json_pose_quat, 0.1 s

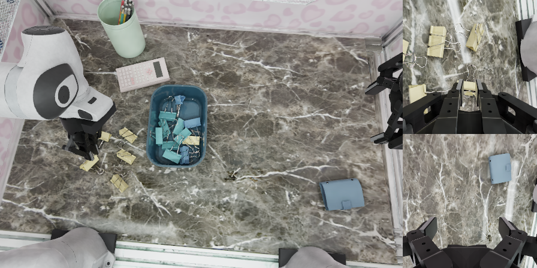R 335 -305 313, 1 1 -100, -100 -2 -1, 85. L 269 302 74, -50 0 -87, -84 24 48, 17. Camera 147 -3 754, 28 2 -96, 8 -100 0
{"right": {"position": [0.335, -0.305, 0.313], "rotation": [0.007, -0.713, 0.701, 0.001], "gripper": 0.085}, "left": {"position": [0.269, 0.302, 0.074], "rotation": [0.204, 0.596, -0.760, -0.159], "gripper": 0.017}}

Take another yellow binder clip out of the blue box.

{"left": {"position": [0.270, 0.302, 0.074], "rotation": [0.203, 0.596, -0.760, -0.159], "gripper": 0.003}}
